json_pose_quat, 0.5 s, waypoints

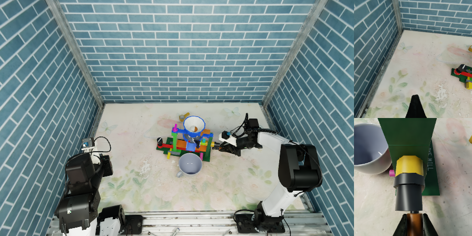R 335 -183 94, 15 74 -66, 98 -18 2, 21. L 187 343 296, 84 18 -51, 21 -98 0, 0. Camera -126 62 903, 64 -1 -77, -1 -100 1
{"right": {"position": [0.335, -0.183, 0.094], "rotation": [0.257, -0.696, -0.586, -0.326], "gripper": 0.021}, "left": {"position": [0.187, 0.343, 0.296], "rotation": [0.052, -0.865, -0.091, -0.490], "gripper": 0.000}}

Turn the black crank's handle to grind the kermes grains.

{"right": {"position": [0.328, -0.190, 0.079], "rotation": [0.247, -0.714, -0.586, -0.294], "gripper": 0.020}, "left": {"position": [0.186, 0.343, 0.295]}}
